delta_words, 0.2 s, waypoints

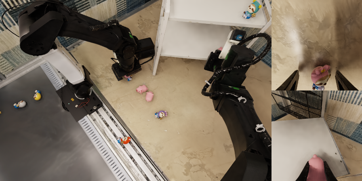R 311 514 391, 29 40 87, 95 -1 -31, 25. L -39 678 394, -4 99 10, 88 -1 48, 62. Camera 700, 0 91 42, 100 0 0

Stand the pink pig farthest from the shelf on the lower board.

R right 7 down 1 away 6 cw 1 close 3 L right 7 down 2 away 5 tipleft 1 open 1
